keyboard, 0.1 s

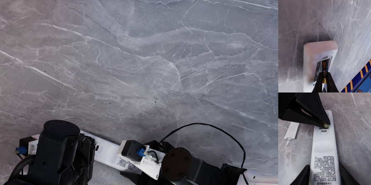R -17 752 97, -76 59 28, 37 4 93, 48. L -108 735 132, 24 83 51, 13 -55 83, 9. Camera 768, 0 95 32, 100 0 0

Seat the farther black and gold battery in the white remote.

R> x44 L> x9
